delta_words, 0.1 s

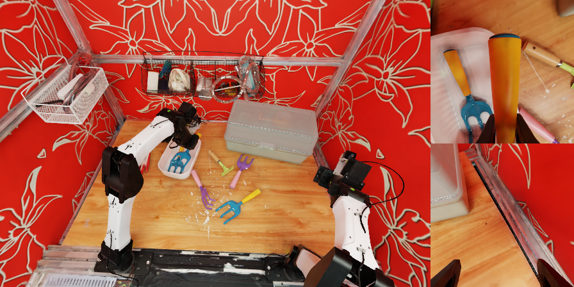R 446 633 369, 37 66 65, 87 0 -49, 80. L -117 662 548, 14 95 26, 89 -1 -46, 19. Camera 794, 0 76 65, 100 1 0

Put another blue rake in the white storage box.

R right 0 tipaway 0 open 1 L left 28 down 28 away 27 tipnear 2 ccw 4 tipleft 1 close 19
